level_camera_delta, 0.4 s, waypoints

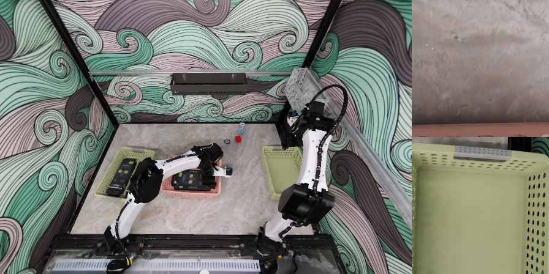R 378 601 481, 17 89 43, 98 -19 2, 83. L 35 849 428, 29 96 -2, -8 0 -100, 81. Camera 883, 0 76 65, 100 1 0

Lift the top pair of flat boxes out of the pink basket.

R500500500500500500501 L500500500500500500499
